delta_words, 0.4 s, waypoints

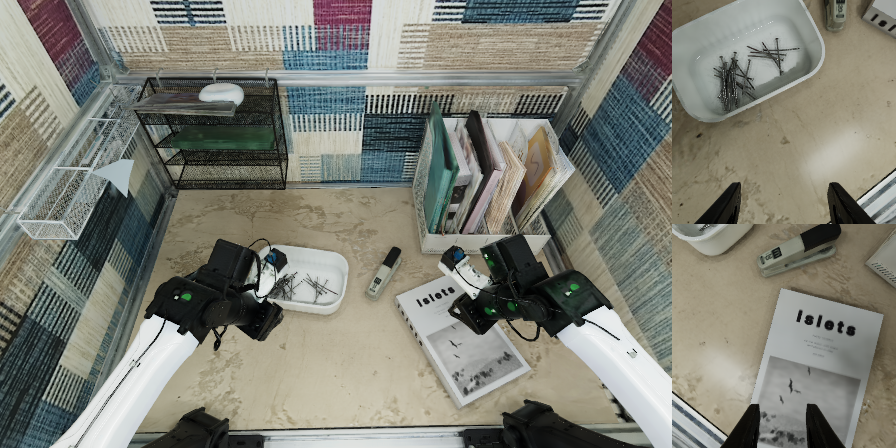R 245 682 335, -29 88 36, 78 0 63, 33. L -136 683 326, 28 89 37, 81 -1 -59, 59. Camera 886, 0 78 62, 100 0 0

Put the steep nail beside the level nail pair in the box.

done
